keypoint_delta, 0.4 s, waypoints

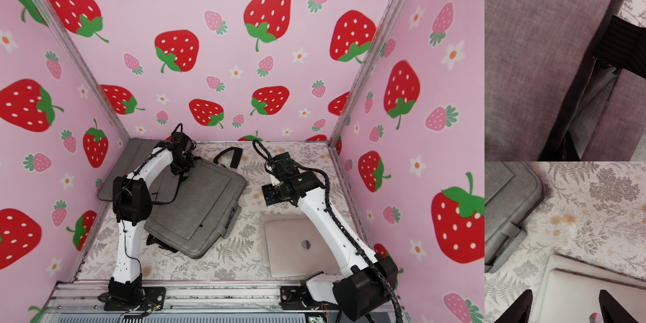R 108 669 391, -11 90 43, 96 -1 27, 69. L -290 820 616, 0 95 30, 95 -9 30, 0. Camera 879, -2 78 63, 100 2 0

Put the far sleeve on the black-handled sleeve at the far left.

R500500500496500499504500501 L480499501494500498494499499
